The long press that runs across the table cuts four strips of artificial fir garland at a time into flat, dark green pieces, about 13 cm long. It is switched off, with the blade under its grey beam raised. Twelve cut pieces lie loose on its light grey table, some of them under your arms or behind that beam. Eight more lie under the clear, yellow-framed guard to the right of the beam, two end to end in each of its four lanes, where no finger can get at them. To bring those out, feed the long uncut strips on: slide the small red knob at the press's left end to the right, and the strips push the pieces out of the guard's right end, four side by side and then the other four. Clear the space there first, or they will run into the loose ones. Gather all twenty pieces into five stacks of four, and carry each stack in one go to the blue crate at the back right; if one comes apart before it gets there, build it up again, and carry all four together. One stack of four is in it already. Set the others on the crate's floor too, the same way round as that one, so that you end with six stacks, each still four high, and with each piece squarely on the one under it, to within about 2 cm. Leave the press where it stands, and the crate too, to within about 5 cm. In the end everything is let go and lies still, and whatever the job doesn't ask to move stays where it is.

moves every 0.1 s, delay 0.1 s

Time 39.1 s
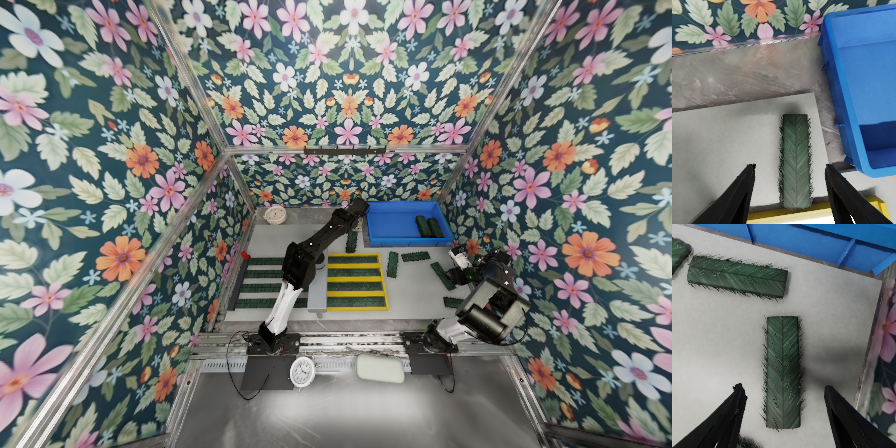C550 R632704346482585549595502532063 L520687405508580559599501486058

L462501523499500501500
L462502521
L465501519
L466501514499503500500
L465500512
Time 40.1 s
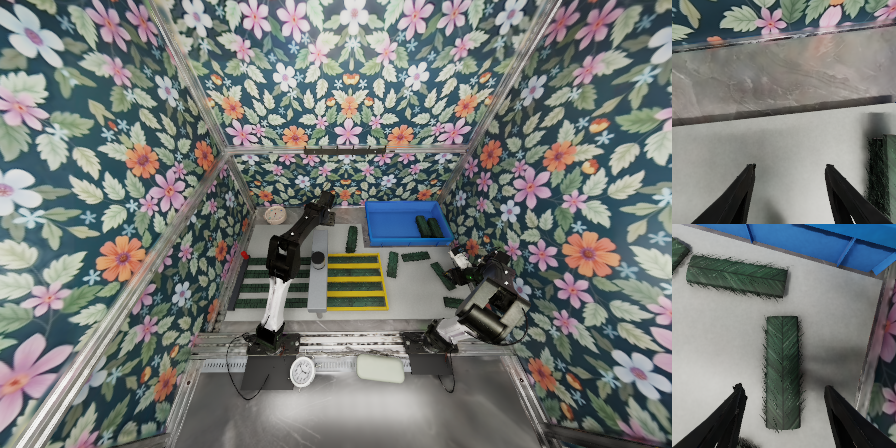C550 R631706347482585549595501532063 L485695416504585553599502489058

R496532514 L463479497506504498500
R500528511 L463482497505504498500
R503523509 L462486495505504498500
R505516507 L462487493505504499500
R504513506 L463487490506504499500
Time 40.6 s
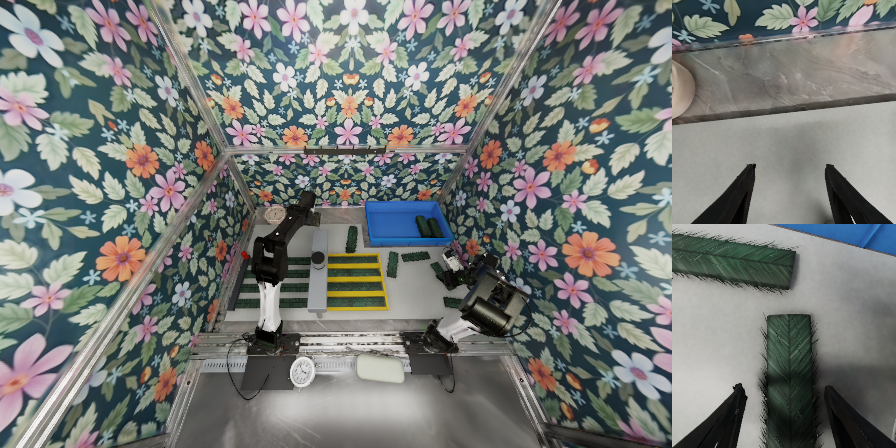C550 R630716349481585549595502532063 L467695414504584554599502489058

R503513505 L465485489508504498500
R502514504 L466485487509504498500
R501513503 L467485485511504498500
R500511503 L469485484513504498500
R500508502499499500485 L470486482514505498500
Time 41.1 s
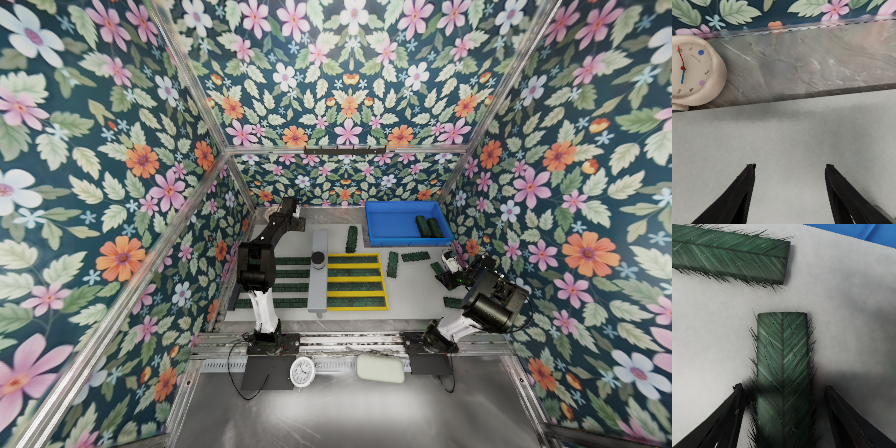C550 R631718350483585550595501532063 L451696407505582557599501490058

R499509501498499501485 L470485483515505499500
R498508500498499501467 L470485485515505499500
R499508500498500501475 L470485485515505499500
R499506499497500500486 L471486484515505499500
R499504499497500500487 L471486483516505499500
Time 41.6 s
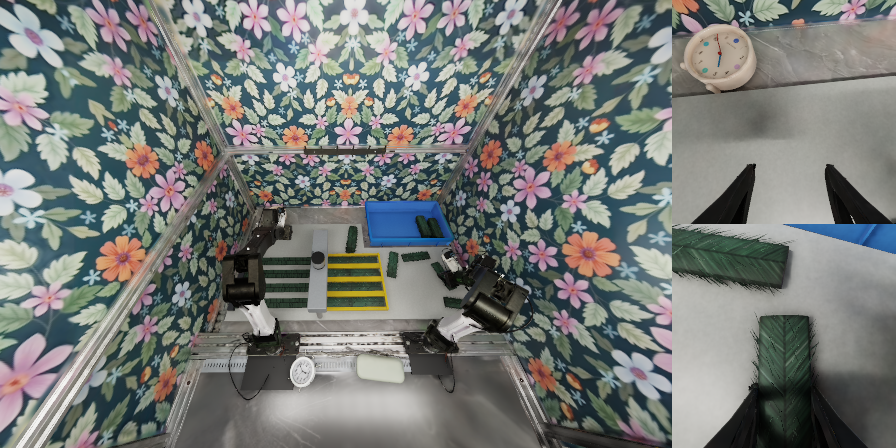C550 R631718350482584551595501532038 L435697399507576565599500490058

R495490500497501500487 L473487483515505499500
R491475502497502500490 L474486484515506499500
R491474502497502500490 L485485490513506500500
R485469506499505500490 L484486489513506500500
R480470509500508500490 L482487487513506500500
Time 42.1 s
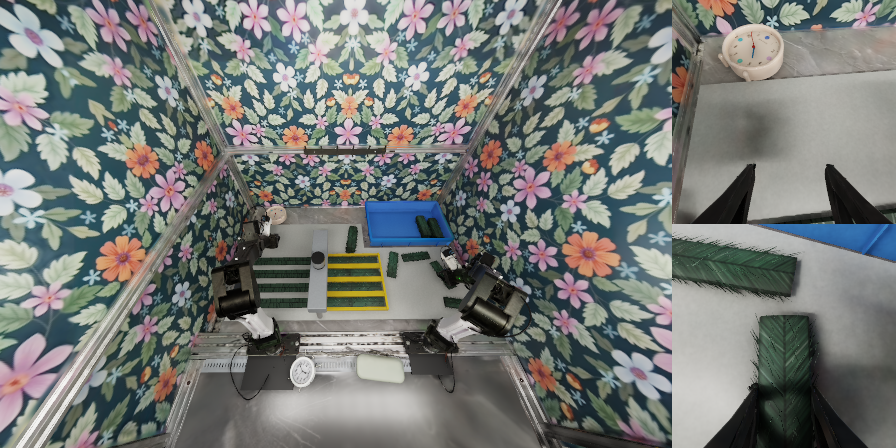C550 R628713351483585549595501531038 L423698392509569572599499489058

R472471510499511501490 L474490481514506500500
R470471511500513501490 L470491479514505500500
R471474511499515501490 L473490480514506500500
R472476510499516501490 L476488481515507501500
R473477510499517501490 L476487481515508501500
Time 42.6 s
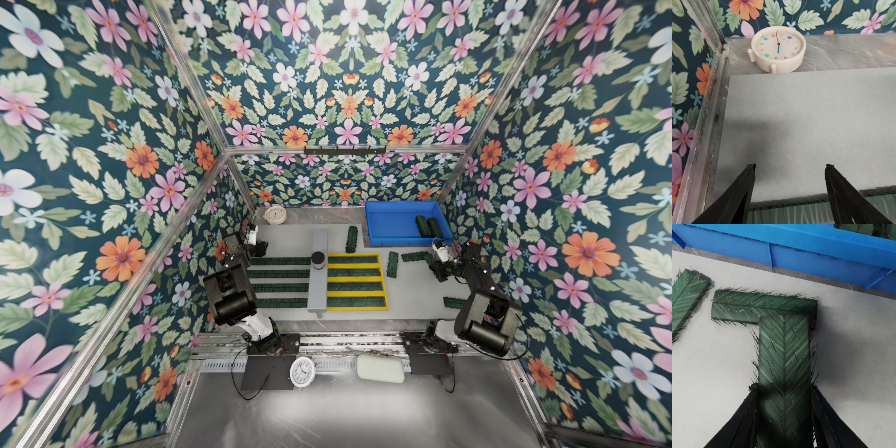C550 R613704355486586549597502524038 L407700383509561579600497491058

R476475512500518500490 L477489481515508501500
R487478510501515499490 L488489488512508501500
R491477512502514499490 L493493489510508501500
R492478511502513499490 L495497490508507500500
R489477512503511498490 L494501488507506500500
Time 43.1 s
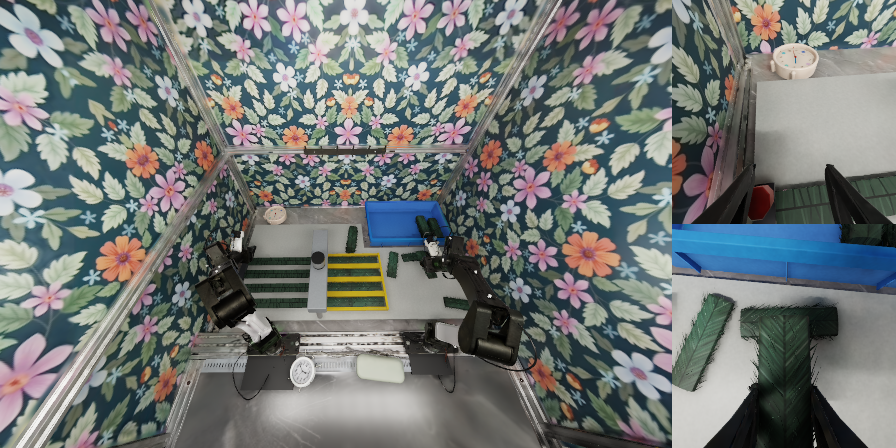C550 R604700357492588547599503511038 L397697378511551585599499488058

R490477511504510498490 L493503488506505499500
R494478510504509498490 L497502490506505499500
R497479509504508499490 L500501492505505499500
R497480509505507499490 L501501493505505500500
R497481509505506499490 L501501493504505500500
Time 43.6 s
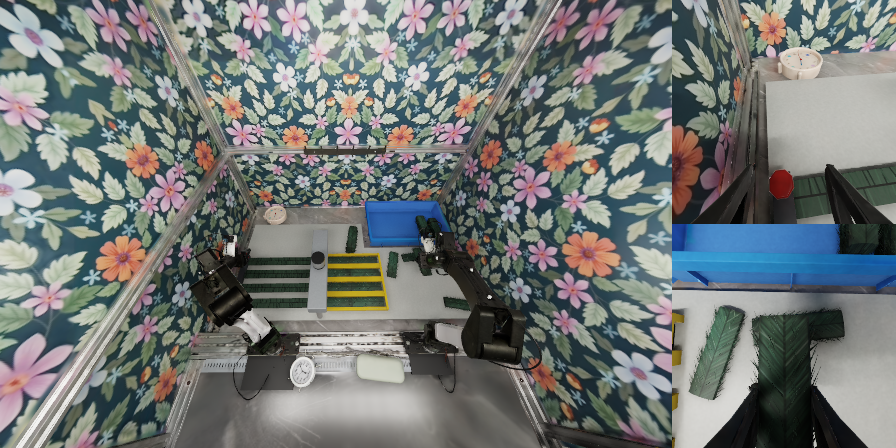C550 R600697358496588547600502504038 L391697374512547588599500487058

R496482509504505498490 L501502493504504500500
R496480510505505498490 L501502493503504499500
R496480510505505498490 L502501494503504499500
R499483509505504499490 L504501495503504499500
R501485508504503499490 L506500497503504499500
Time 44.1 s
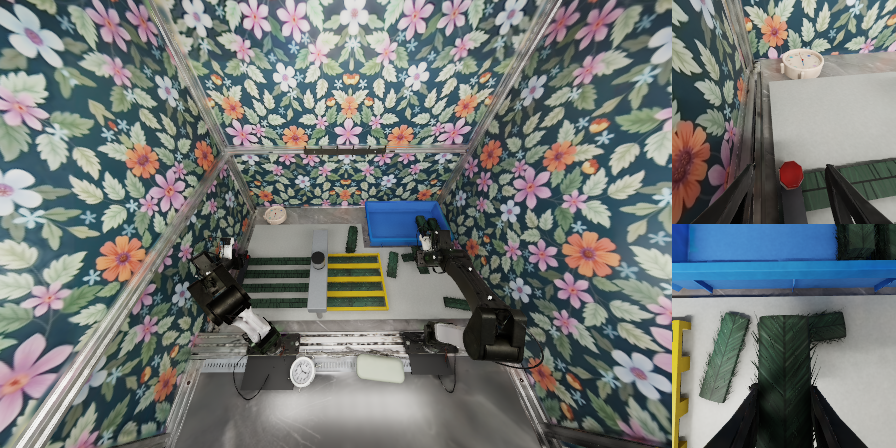C550 R597695359498588547600502501038 L389698372512545588599499486058

R502486507505503499490 L507499498502504500500
R502486508505502499490 L507500498502503500500
R502486508505502499490 L506500498502503500500
R501486508505502499490 L506500498502503499500
R501487507504501499490 L506500498
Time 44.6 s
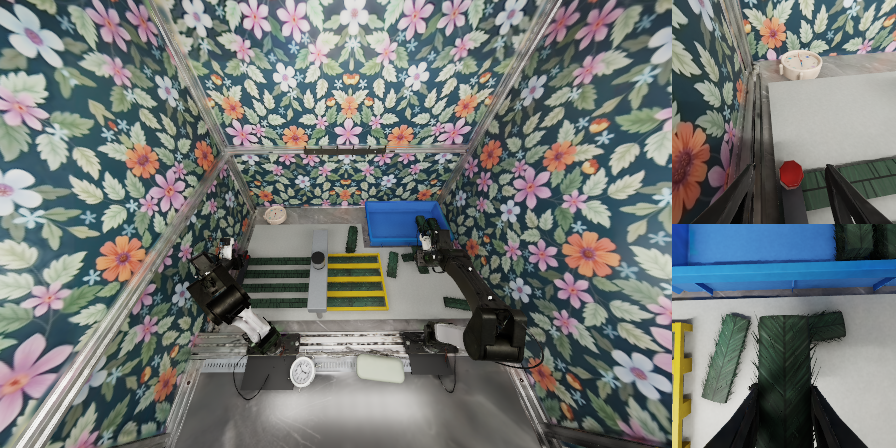C550 R598694360499588548600502499038 L390698372514544589599500485058

R500491505503501499490 L504501498
R500494503 L502501499
R500498501
hold
hold
